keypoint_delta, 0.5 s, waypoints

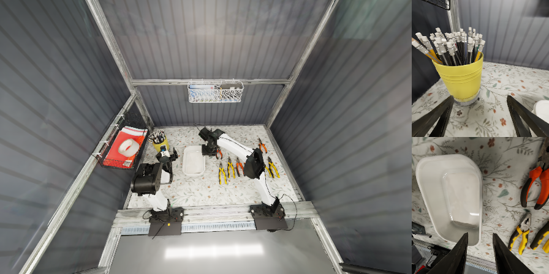R 4 758 462, -23 97 6, 97 23 5, 39. L -288 766 509, -25 16 96, 96 -4 26, 89. Camera 884, 0 77 64, 100 0 0

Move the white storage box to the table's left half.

R500502500498499498507500498 L500500500
